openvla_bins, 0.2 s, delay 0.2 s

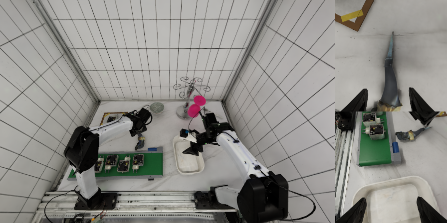R 94 181 661, -70 42 57, 9 -75 66, 77. L -205 128 840, -22 29 93, 88 -36 32, 57. Camera 800, 0 -65 -76

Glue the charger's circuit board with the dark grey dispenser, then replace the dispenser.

128 128 128 128 128 128 211 128 136 143 129 130 130 151
